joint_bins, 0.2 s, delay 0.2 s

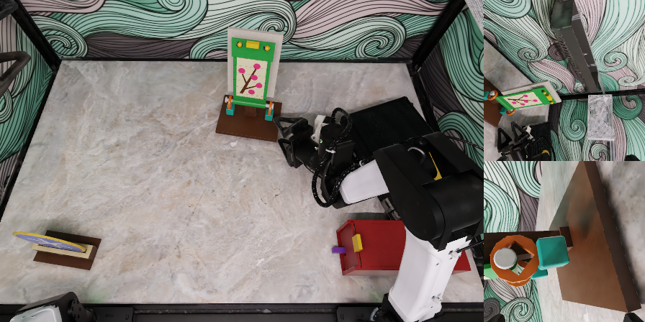R joints 18 118 41 58 -18 82, 441 -112 60, 76 57 -32, -23 -22 -95, 73. L joints 16 69 92 -46 45 -58, 321 270 453, 82 -51 -27, 8 -35 93, 73. Camera 11 -5 708, 47 -1 -88, 0 -100 1

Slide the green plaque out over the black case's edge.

128 129 127 130 128 130 198 128 128 128 128 128 128 198
